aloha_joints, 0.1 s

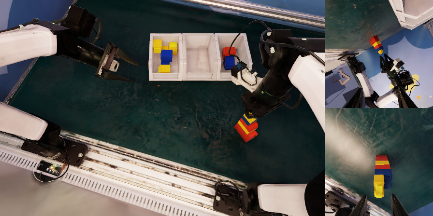R joints 15 83 68 -73 2 -31, 234 -247 144, 0 -3 -100, 72 -69 2, 32. L joints -7 81 46 -31 65 -87, 249 119 168, 6 -92 -40, 88 -14 45, 49. Camera -87 -78 699, 42 13 -90, 28 -96 -1
[-0.117, 1.413, 0.804, -0.535, 1.138, -1.515, 0.51, 0.265, 1.453, 1.184, -1.279, 0.029, -0.549, 0.33]

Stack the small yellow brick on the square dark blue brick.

[-0.117, 1.413, 0.804, -0.535, 1.137, -1.515, 0.51, 0.269, 1.437, 1.255, -1.344, 0.030, -0.545, 0.34]
